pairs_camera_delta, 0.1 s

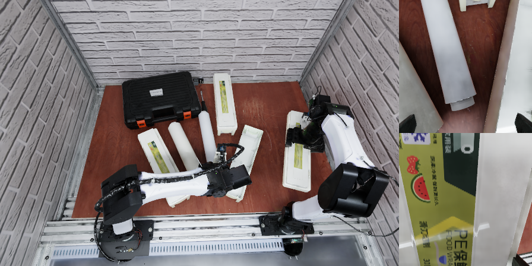R 393 56 826, 1 47 88, 97 22 -13, 88. L 72 143 813, 7 -11 99, 99 11 -6, 97. Camera 878, 1 -51 -86

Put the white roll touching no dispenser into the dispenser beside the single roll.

R: position x=-2 y=-1 z=+0 rotation rx=+0.2 ry=-0.5 rz=+0.2 grip=-41 | L: position x=+2 y=-46 z=+5 rotation rx=-0.4 ry=-1.1 rz=-3.6 grip=+1
